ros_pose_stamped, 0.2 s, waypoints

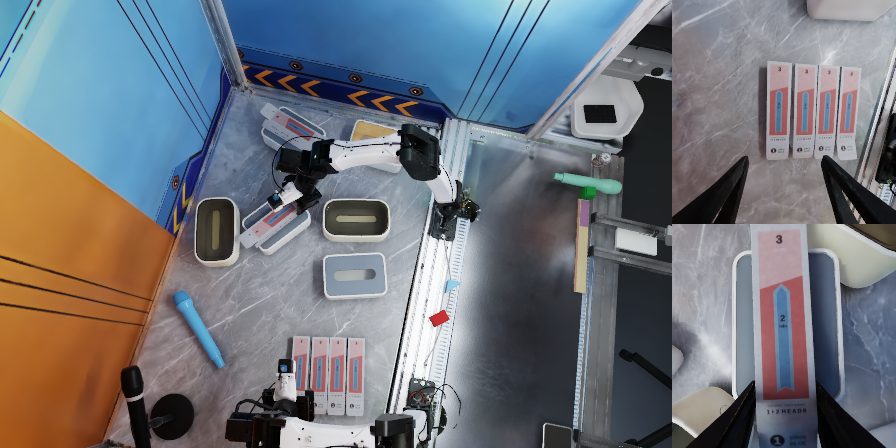R 457 -201 83, 30 37 -88, 76 -65 -1, 55. L 335 300 140, -5 -36 -93, -98 -18 12, 75. Camera 250 190 1299, 6 -28 -96, -98 -20 0
right_pose: {position: {x: 0.4573, y: -0.2008, z: 0.0835}, orientation: {x: -0.882, y: -0.404, z: -0.218, w: 0.108}}
right_gripper: {position: 0.0548}
left_pose: {position: {x: 0.3350, y: 0.2998, z: 0.1403}, orientation: {x: 0.762, y: -0.620, z: 0.097, w: 0.160}}
left_gripper: {position: 0.0755}

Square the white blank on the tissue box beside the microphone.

right_pose: {position: {x: 0.4587, y: -0.1989, z: 0.0875}, orientation: {x: -0.879, y: -0.406, z: -0.222, w: 0.112}}
right_gripper: {position: 0.0532}
left_gripper: {position: 0.0763}
